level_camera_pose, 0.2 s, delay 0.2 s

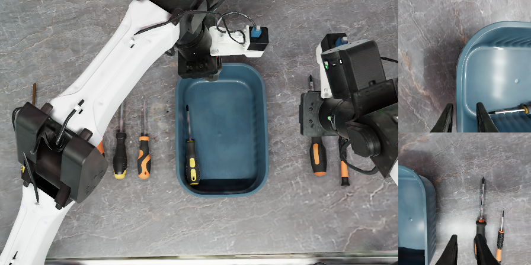R 195 662 146, -9 95 31, 100 8 6, 24. L 23 713 235, 31 94 -12, 1 -13 -99, 30. Camera 777, 0 99 16, 100 0 0
R549666287491595531600508506024 L506678309531594488501487401030

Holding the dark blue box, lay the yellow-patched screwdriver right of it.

R533666280480593530598519507024 L506680311533594491501490401030
